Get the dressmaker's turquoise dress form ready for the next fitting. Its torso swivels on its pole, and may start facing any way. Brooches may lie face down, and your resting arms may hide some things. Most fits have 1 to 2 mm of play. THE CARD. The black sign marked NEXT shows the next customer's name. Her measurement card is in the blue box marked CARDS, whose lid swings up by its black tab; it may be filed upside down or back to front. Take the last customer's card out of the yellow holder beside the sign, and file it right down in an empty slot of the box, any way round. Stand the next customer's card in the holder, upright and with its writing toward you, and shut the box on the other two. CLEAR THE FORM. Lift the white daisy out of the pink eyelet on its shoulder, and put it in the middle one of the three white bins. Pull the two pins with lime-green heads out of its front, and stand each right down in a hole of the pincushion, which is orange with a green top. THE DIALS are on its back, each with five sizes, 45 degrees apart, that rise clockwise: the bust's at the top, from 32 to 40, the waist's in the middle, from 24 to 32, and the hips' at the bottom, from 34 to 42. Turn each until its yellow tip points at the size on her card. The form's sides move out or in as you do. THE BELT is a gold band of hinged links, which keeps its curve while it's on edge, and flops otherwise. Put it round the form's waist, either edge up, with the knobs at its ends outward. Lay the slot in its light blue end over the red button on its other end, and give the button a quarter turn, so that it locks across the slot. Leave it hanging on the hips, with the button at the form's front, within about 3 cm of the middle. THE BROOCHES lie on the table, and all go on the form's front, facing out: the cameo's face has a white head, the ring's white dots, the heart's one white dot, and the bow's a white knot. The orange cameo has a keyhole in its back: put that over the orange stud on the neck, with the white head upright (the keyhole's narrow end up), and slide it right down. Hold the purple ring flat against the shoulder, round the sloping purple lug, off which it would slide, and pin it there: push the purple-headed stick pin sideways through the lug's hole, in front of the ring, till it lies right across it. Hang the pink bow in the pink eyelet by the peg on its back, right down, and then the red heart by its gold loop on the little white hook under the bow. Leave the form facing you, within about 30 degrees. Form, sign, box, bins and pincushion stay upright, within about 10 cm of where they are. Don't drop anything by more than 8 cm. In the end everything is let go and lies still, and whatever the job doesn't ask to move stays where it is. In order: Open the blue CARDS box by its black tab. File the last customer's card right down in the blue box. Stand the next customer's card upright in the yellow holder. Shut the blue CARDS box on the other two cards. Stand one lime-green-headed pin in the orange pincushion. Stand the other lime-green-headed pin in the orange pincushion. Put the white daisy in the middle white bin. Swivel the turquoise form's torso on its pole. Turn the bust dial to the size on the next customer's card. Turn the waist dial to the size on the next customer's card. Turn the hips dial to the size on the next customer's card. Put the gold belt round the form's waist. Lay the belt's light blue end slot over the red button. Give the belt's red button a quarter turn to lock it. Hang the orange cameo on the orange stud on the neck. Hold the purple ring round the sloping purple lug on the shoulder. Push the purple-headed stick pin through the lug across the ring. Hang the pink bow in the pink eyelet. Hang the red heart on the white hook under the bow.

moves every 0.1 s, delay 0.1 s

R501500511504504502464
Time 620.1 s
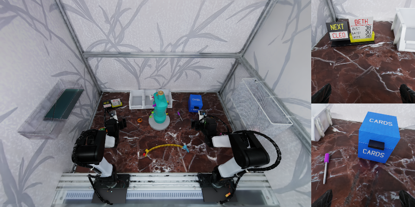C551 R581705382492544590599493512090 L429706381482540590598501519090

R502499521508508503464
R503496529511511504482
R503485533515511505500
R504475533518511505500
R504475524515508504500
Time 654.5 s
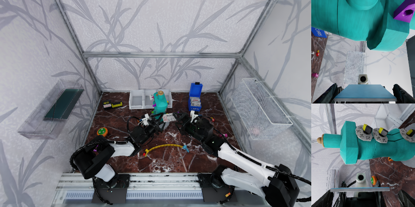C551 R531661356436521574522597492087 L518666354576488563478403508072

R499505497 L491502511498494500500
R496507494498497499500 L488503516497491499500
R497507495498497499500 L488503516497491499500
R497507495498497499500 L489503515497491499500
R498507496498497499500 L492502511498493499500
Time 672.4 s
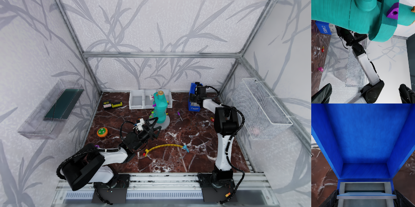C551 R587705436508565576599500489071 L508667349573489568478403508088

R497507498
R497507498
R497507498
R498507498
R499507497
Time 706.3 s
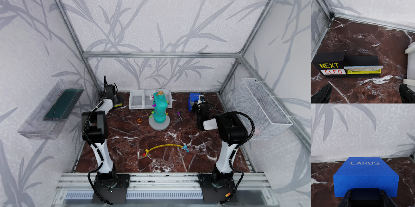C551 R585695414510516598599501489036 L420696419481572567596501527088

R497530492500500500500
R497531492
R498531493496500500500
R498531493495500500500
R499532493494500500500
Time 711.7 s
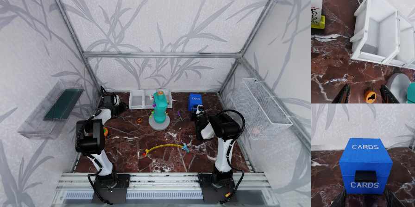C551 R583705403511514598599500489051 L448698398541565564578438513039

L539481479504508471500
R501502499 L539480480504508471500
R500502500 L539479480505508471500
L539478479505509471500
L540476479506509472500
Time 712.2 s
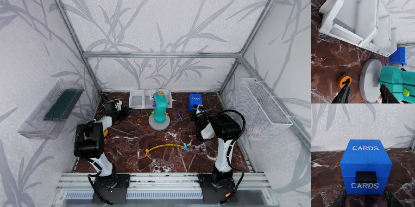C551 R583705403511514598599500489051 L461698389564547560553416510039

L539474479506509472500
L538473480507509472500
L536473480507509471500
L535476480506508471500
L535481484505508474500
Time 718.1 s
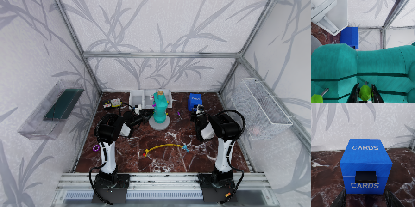C551 R583705403511514598599500489051 L499691385586499551500400499012

L500501500499500500495
L492501500499500500504
L485501499
L481501497
L477501496
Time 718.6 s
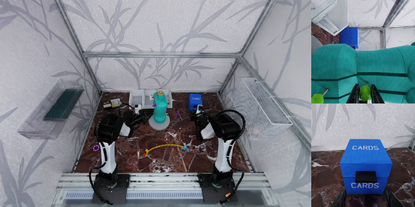C551 R583705403511514598599500489051 L497691385587499550500400499012

L478501495
L479501496
L483498495
L491495493
L493494492
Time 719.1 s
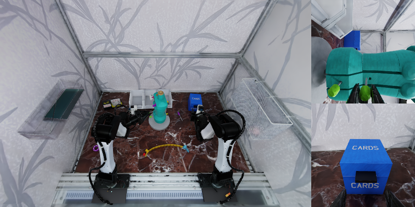C551 R583705403511514598599500489051 L490693385585501552500400502012

L492493492
L490492492
L489492492
L492490493503501500500
L495489493504502500500
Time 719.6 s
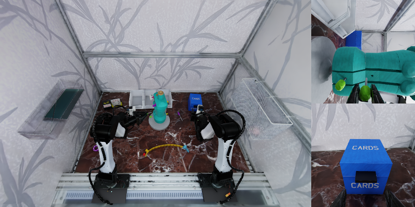C551 R583705403511514598599500489051 L487694384585502552500400503012

L498488494504502500500
L498488494504502500500
L498488494504501500500
L498488494504501500500
L498488496504501500500
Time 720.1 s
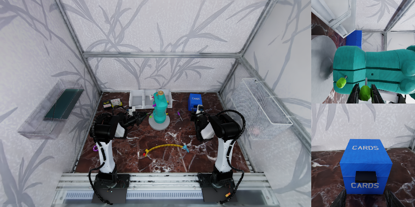C551 R583705403511514598599500489051 L487693383586502552500400503012

L499492498503501500500
L499496499
hold
hold
hold
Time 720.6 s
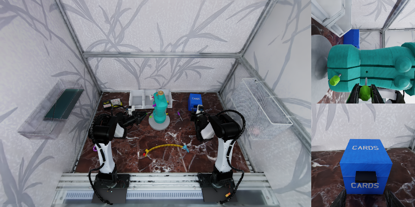C551 R583705403511514598599500489051 L487691383586500551500400501012

hold
L487500496498498507500
L475501492495497514500
L464502489492496520500
L463509488488497523500
L465524484482498525500
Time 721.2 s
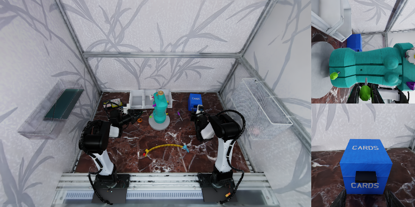C551 R583705403511514598599500489051 L476684381582511557515401497012

L466532483478498525500
L464531481478498525500
L462529479478497525500
L461526478479496526500
L461523476480496526500
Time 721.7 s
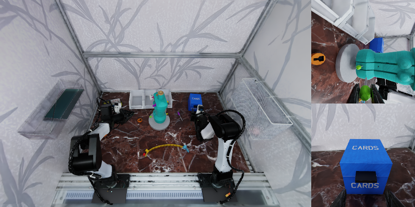C551 R583705403511514598599500489051 L461687378570542557543411513012

L460521475480496526500
L458518474481496526500
L457516475481496527500
L457514474482496527500
L457512474482496527500
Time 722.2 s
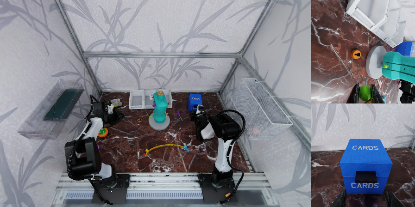C551 R583705403511514598599500489051 L445689373549570553567431528012

L456511474483495527500
L455509474483495527500
L454507474483495527500
L453505475483494527500
L453504475484494527500
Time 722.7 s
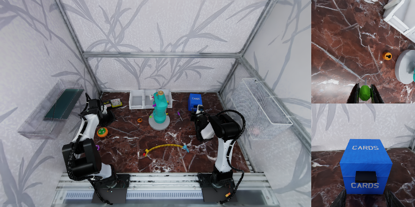C551 R583705403511514598599500489051 L429691367521587544583460540012

L453505475483494527500
L453504475483494526500
L464503480486495520500
L468508482487496517500
L472512483488496515500
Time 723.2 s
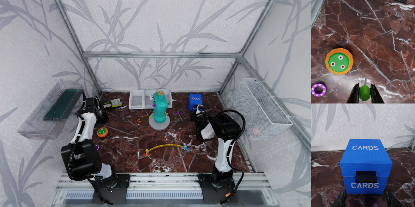C551 R583705403511514598599500489051 L415690362494593536588488547012

L473514484488496515500
L479515486489496511500
L486519488490497507500
L490521491492497504500
L493522492492498503500
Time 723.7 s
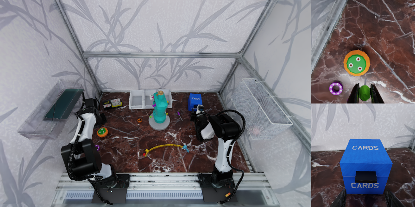C551 R583705403511514598599500489051 L409692360483593531587500549012

L495521493493498502500
L495520494493498502500
L496520494494498502500
L496520494494498502500
L496517494494498501500
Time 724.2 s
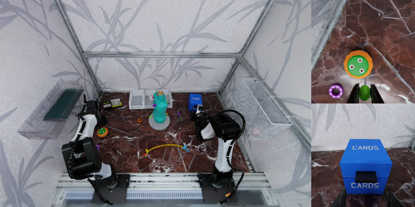C551 R583705403511514598599500489051 L409697360482594530587501549012

L496513494494498501500
L497511494494498501500
L497511493493498501500
L497511492493498501500
L497511492493498501500
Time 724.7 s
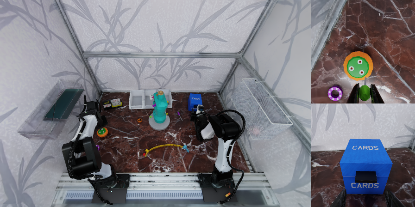C551 R583705403511514598599500489051 L408698360481593530587502549012

L498509493494498501500
L500506493495499500500
L501503495497499500500
L501502497
hold
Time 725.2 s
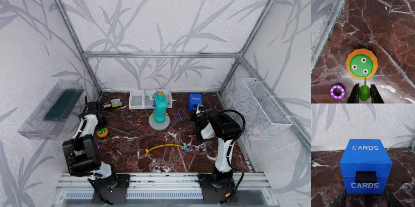C551 R583705403511514598599500489051 L408700358480595525587505550012

hold
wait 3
L501504501
L500508501
L500508501
L499509502
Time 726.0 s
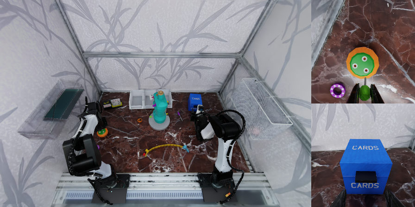C551 R583705403511514598599500489051 L408702357480595523586506550012

L499507505
L499508505
L499508505
L499508505
L498507505
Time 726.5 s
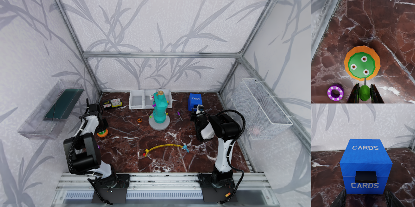C551 R583705403511514598599500489051 L408705357481595523586506550012

L498504505
L498502505
L499500505
L499500504
L499500503
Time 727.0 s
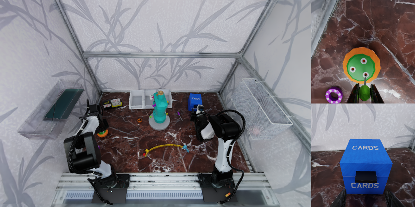C551 R583705403511514598599500489051 L408706358480595524586505550012

L499500503
L500500503
L500500502
hold
hold
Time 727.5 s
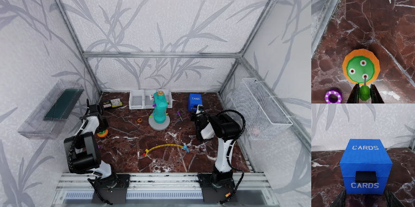C551 R583705403511514598599500489051 L408707358480595525586505550012

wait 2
L500503500
L500505500
L500508500
L500509500
L499509501
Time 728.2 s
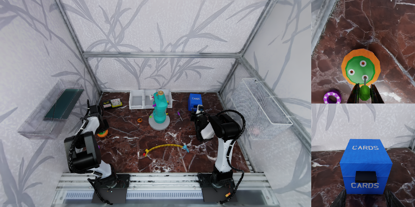C551 R583705403511514598599500489051 L408709358480595525586505550012

L499508502
L499508502
L499508502
L499509501
L499508502
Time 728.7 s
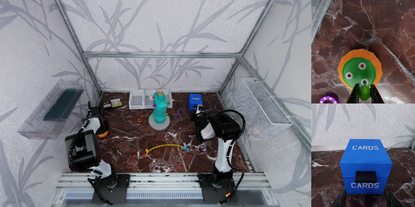C551 R583705403511514598599500489051 L408712358480595525586505550012

L499508501
L499508502
L499508501
L500508499
L501508498
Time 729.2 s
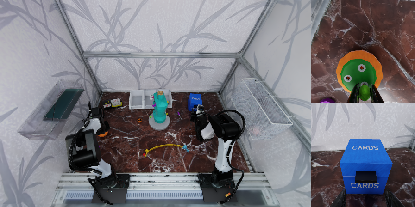C551 R583705403511514598599500489051 L407713359479594527586505550012

L500500500500500500500
hold
hold
hold
L500500500500500500514
L500500500500500500512
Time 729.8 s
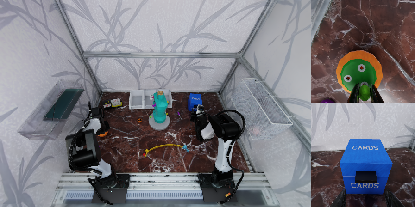C551 R583705403511514598599500489051 L407713359479594527586505550016

L500500500500500500508
hold
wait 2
L504486496
L509472492
L518465495502507497500
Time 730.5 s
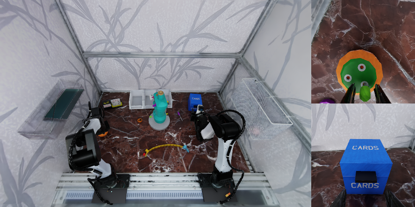C551 R583705403511514598599500489051 L408713358480595525586505550024

L525458502506512494500
L532467510508519490500
L539478514507524487500
L543486516507528485500
L545486519509530484500
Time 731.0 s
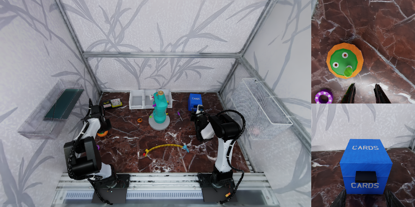C551 R583705403511514598599500489051 L418705360495594533594494534024

L545485521510531483500
L546485522511531483500
L546486523511531483500
L547486522511532483500
L546484523512532483500
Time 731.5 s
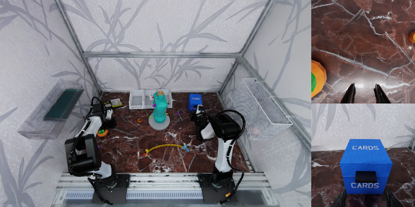C551 R583705403511514598599500489051 L432704365525590536596474500024

L547482523513532482500
L547482521513531482500
L547482520513531481500
L547482518512531481500
L547481517512531481500
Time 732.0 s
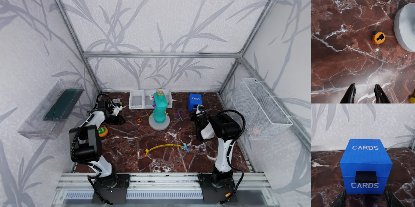C551 R583705403511514598599500489051 L447702373553579531584458465024

L547480515512531480500
L547480513511531480500
L546481512511531479500
L546481510510530479500
L545480508510530479500
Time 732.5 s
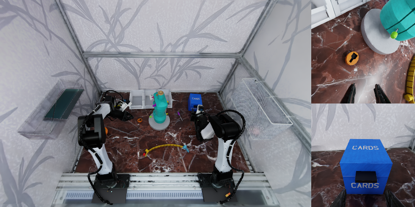C551 R583705403511514598599500489051 L462701382575565516557451434024

L544479506509529479500
L547482504508527479500
L549485501506526479500
L548492494503518483500
L545496491501511487500
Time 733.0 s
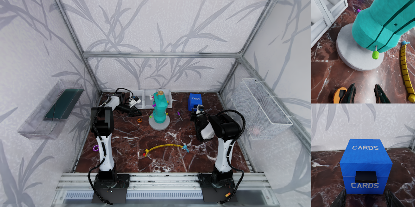C551 R583705403511514598599500489051 L479701387586550494522451416024

L529493490499504490500
L516489497500501492500
L507485501501499492500
L502485501501499493500
L502485500500499493500
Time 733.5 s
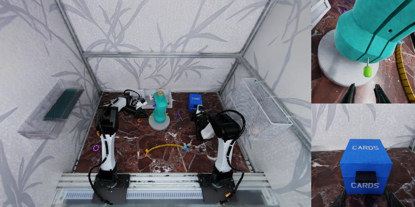C551 R583705403511514598599500489051 L487703384587548489517451415024

L502484499500499493500
L501485499500499494500
L500488499500499496500
L500490500
L500492499
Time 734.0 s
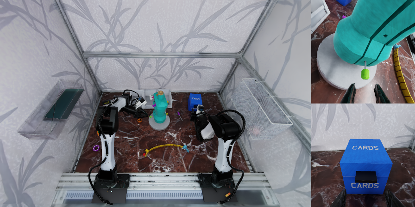C551 R583705403511514598599500489051 L487701385590543490515449415024

L501495499
hold
hold
L500503499
L500502499
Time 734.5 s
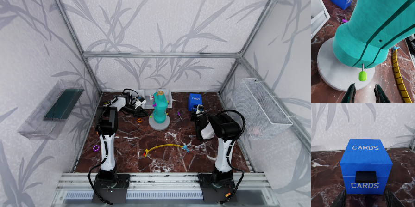C551 R583705403511514598599500489051 L487699384590542490515449415024

L500502499
L500502499
L500502500
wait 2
L505505500500500501515
L509508500500501501515
L511510501501501501508
L510508502
L509509502
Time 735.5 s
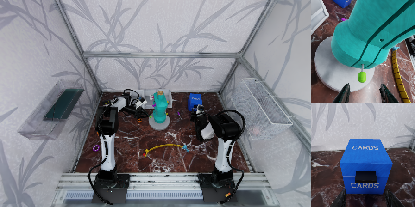C551 R583705403511514598599500489051 L489701384590542489514448416038

L508509503
L509509503
L510509503
L510509503
L508506504
